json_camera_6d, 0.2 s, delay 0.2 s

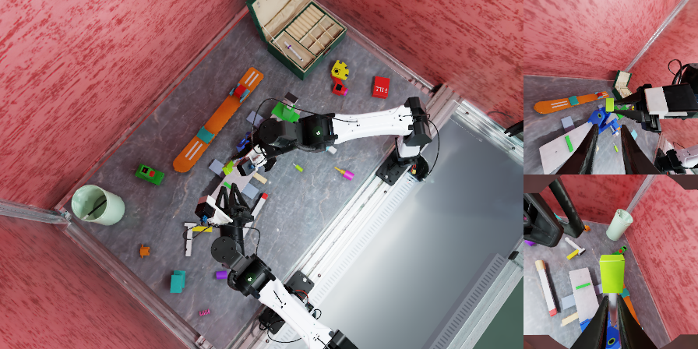R -65 -40 1090, -81 28 51, -47 -84 -29, 10. L -84 39 1032, -9 -93 36, 82 -28 -50, 27. Camera 1323, 0 -20 -98
{"right": {"position": [-0.065, -0.040, 1.090], "rotation": [-0.344, 0.474, -0.810, -0.467, -0.835, -0.291], "gripper": 0.010}, "left": {"position": [-0.084, 0.039, 1.032], "rotation": [-0.565, -0.248, -0.787, 0.820, -0.275, -0.502], "gripper": 0.027}}

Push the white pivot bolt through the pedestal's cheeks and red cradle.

{"right": {"position": [-0.065, -0.040, 1.090], "rotation": [-0.342, 0.474, -0.811, -0.466, -0.835, -0.292], "gripper": 0.000}, "left": {"position": [-0.083, 0.015, 1.045], "rotation": [-0.574, -0.265, -0.775, 0.813, -0.292, -0.503], "gripper": 0.034}}
